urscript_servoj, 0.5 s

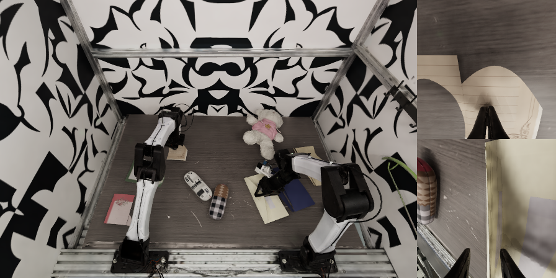R joints 9 103 57 -50 -34 -9, 254 -169 39, -17 54 -82, 23 -79 -57, 32. L joints -8 151 139 -72 -4 -3, 518 230 18, 8 5 -100, -10 -99 -6, 0. Camera -123 66 904, 62 -1 -78, 0 -100 1
servoj([0.1647, 1.8033, 0.9963, -0.8711, -0.5952, -0.1605]) # right
rq_move(163) # right
servoj([-0.1431, 2.6407, 2.4253, -1.2568, -0.0781, -0.0533]) # left
rq_move(255) # left

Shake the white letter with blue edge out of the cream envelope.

rq_move(162) # right
servoj([-0.1428, 2.6647, 2.4360, -1.2546, -0.0752, -0.0641]) # left
